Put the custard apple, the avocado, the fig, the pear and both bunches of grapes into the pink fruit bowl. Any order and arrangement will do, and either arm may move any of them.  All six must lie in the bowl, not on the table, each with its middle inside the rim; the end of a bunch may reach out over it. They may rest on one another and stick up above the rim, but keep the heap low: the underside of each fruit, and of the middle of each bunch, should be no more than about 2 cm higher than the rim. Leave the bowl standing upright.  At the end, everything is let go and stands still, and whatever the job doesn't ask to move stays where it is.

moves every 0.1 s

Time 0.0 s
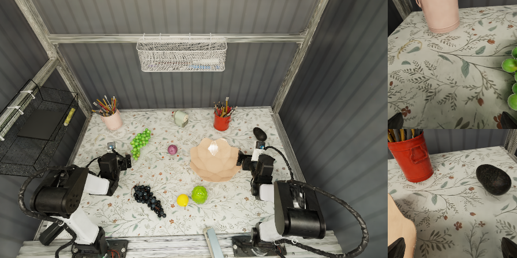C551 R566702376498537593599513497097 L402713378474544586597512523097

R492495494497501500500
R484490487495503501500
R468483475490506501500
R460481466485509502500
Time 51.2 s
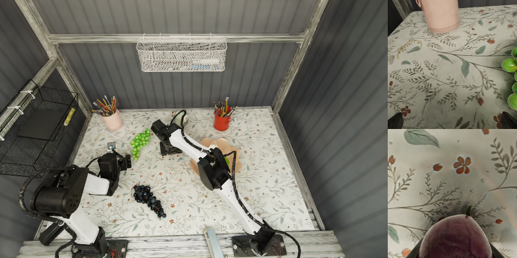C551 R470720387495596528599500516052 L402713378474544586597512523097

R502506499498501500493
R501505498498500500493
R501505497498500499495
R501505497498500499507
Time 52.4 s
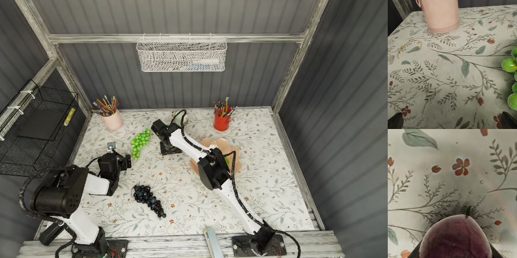C551 R471720387496596528599500516051 L402713378474544586597512523097

R504465484
R507447477
R507439476
R505431478503501503500
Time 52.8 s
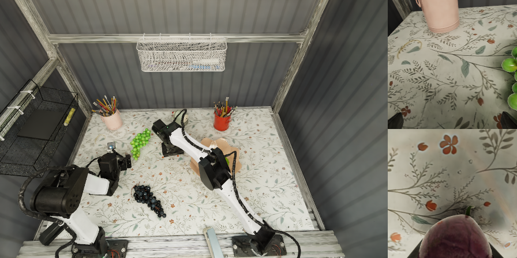C551 R474719384500597522599496516051 L402713378474544586597512523097

R500432484505500505500
R497441487506500505500
R496455490505500504500
R496464493505500504500
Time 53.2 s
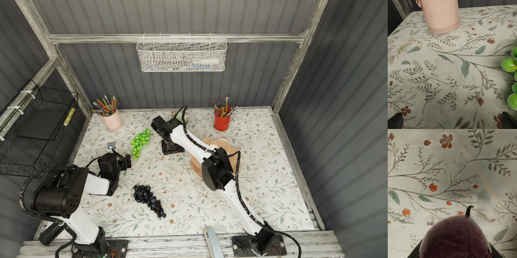C551 R475710380500597522599496516051 L402713378474544586597512523097

R495465495505500504500
R495465496506500505500
R495465496506500505500
R494465497506500505500
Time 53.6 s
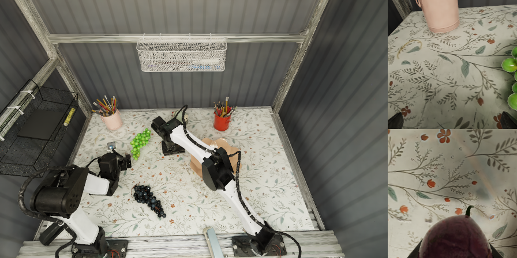C551 R476709379500598522599496516051 L402713378474544586597512523097

R493465499506500505500
R495471501505500504500
R498481502504500503500
R501491502
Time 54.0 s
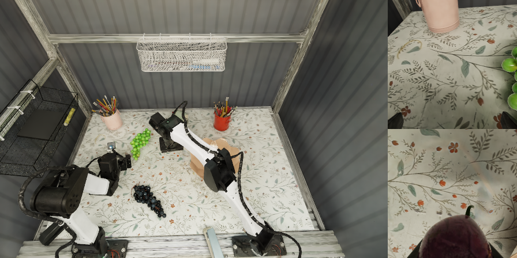C551 R473701379495596527599500516051 L402713378474544586597512523097

R502499501
R502505501
R502507501
R501506502
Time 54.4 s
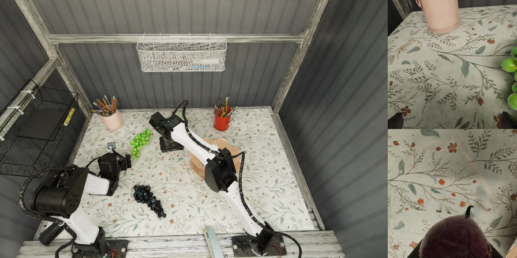C551 R474700379495596527599500516051 L402713378474544586597512523097

R500504502
R500503502
R500503502
R500503501
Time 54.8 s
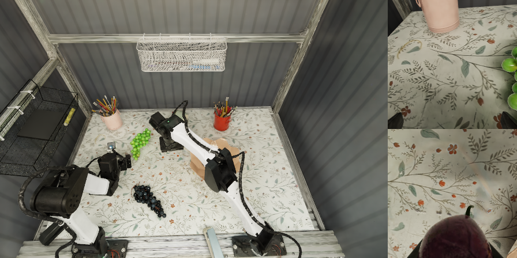C551 R474700379495596527599500516051 L402713378474544586597512523097

R501503501
R501503501
R500503500
R500503500
R500503500
R500503500
R500503500
R509502495
R518501491
R535495483
R543478484504500504500
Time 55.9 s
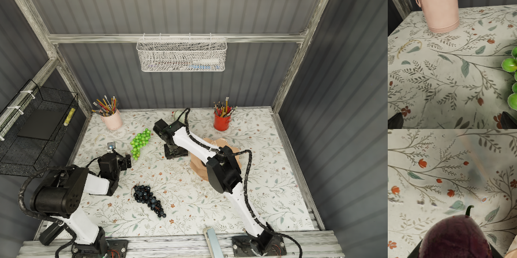C551 R482708372502598521599495516051 L402713378474544586597512523097

R553467483507500507500
R557466482508499508500
R560474478506498507500
R560481476505497506500
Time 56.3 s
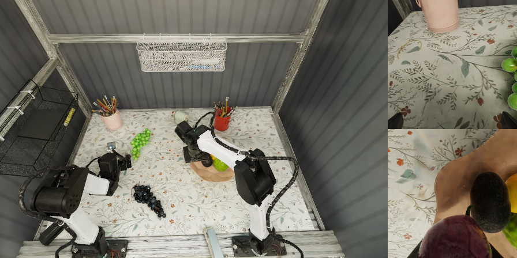C551 R505700364500597524599497513051 L402713378474544586597512523097

R557491476504496505500
R554498476503496504500
R540513481503495504500
R527525487502495504500
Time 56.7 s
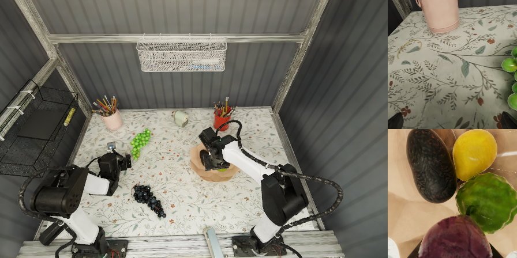C551 R523701356499597525599498512051 L402713378474544586597512523097

R511532494502495504500
R501533500503496504500
R499529502502497503500
R495522506502497503500
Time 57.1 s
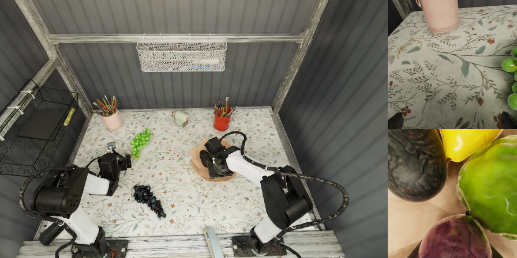C551 R527713353498597525599499515051 L402713378474544586597512523097

R494512507502498503500
R495506505502498503500
R497502502501499503514
R498502501500499502513
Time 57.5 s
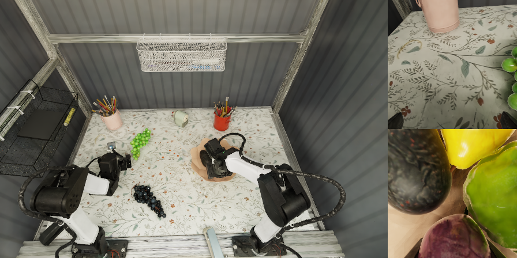C551 R526715355496596528599499515059 L402713378474544586597512523097

R498501500499499502508
R498501499
R499502499
R499501499
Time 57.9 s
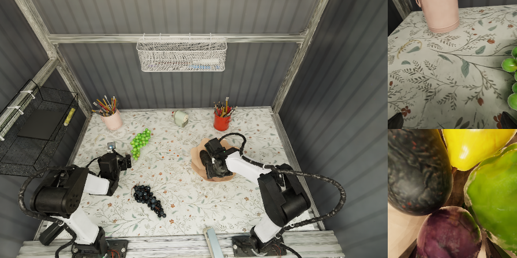C551 R526715355495596527599501515063 L402713378474544586597512523097

hold
hold
hold
hold
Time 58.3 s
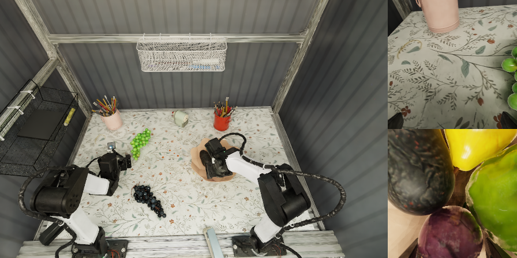C551 R526715355494596527599502516063 L402713378474544586597512523097

R501490498 L496490499500498500500
R501479496 L492480499500496500500
R502459493 L482465497500492500500
R500438492 L473453498501489500500
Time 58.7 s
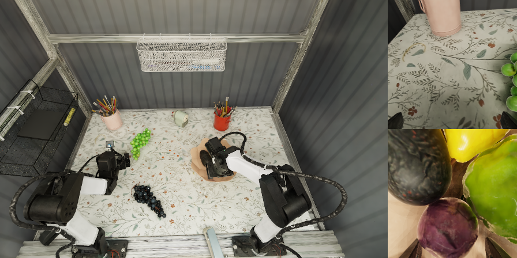C551 R527713353496597524599500516063 L401709377473544586596513523097

R486425487502496501500 L462458496500487500500
R475425478500492500500 L457472492498487500500
R453451468496487497508 L461492489495490500500
R441476463494484495508 L467501490495492500500
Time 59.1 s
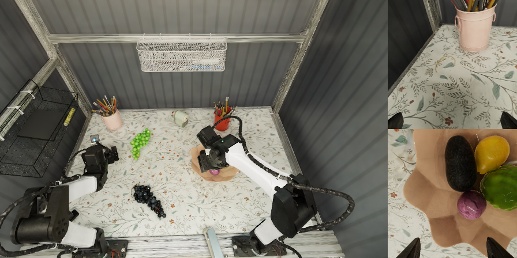C551 R514690350489595528596503528068 L387698376461542582592512538097

R434495463493484494511 L481500495497496500500
R432503468493484493507 L493495500
R431499473495485495510 L499494503
R428494475497485497507 L500493503
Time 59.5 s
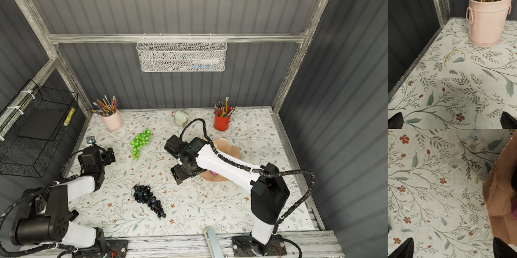C551 R490692340490598518587500549081 L384699374459545579591513540097

R429496474497485497510 L500492504
R430500472496484497507 L500492504
R437506472496485497509 L500492503
R444509473496486496505 L499494502
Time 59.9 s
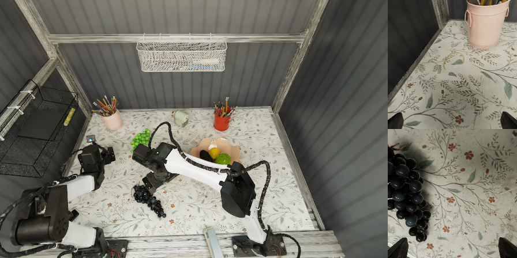C551 R465694332488598514577501564092 L384698375459544580591513539097

R455510475496487496506 L499496500
R460510478497488496500 L499498500
R472510480497490497500
R478508483497492497500
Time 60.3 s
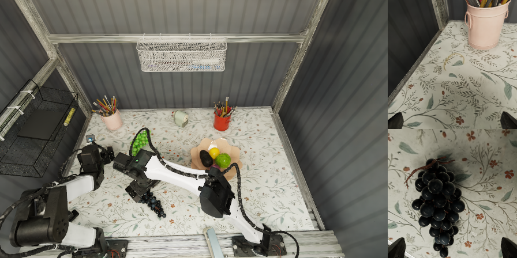C551 R451699327489599510569501572096 L384697375459544580591513539097

R490504486498494497500
R496499490499496498500
R502496492499498498500
R502495493
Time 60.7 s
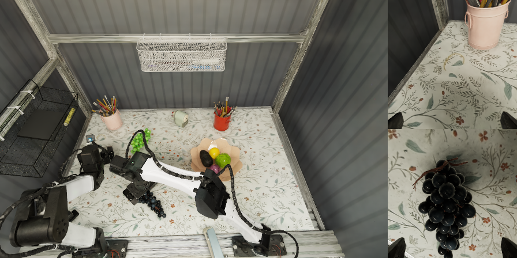C551 R449700326490599509567500574096 L384697375459544580591513539097

R501495493
R500495494
R500495495
R500497496
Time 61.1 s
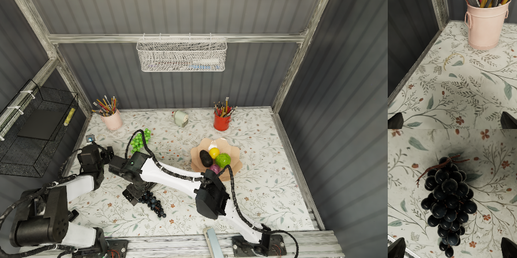C551 R449699325490599508566500575096 L384697375459544580591513539097

R500499498
R500500499
hold
hold
